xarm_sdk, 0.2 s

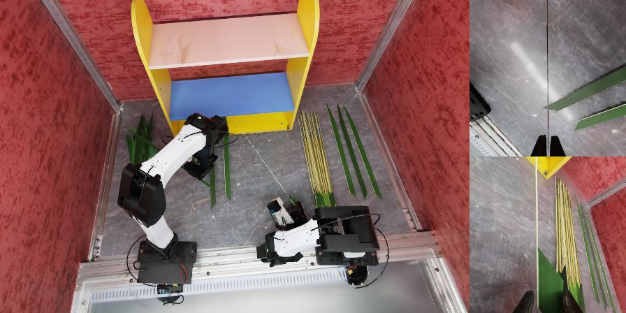R 147 -138 70, 92 -25 -31, 6 -68 73, 21. L 226 193 141, -15 18 -97, 82 -52 -23, 2. Camera -150 47 968, 48 3 -88, 1 -100 -2
right.set_servo_cartesian([147.3, -137.9, 70.0, 112.8, -37.3, 60.5])
right.set_gripper_position(199)
left.set_servo_cartesian([225.7, 192.8, 140.8, -166.8, -4.1, 57.0])
left.set_gripper_position(19)

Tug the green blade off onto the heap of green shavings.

right.set_servo_cartesian([154.0, -161.6, 72.0, 122.1, -53.0, 48.9])
right.set_gripper_position(0)
left.set_servo_cartesian([234.6, 230.2, 136.4, -166.9, -6.9, 49.5])
left.set_gripper_position(0)
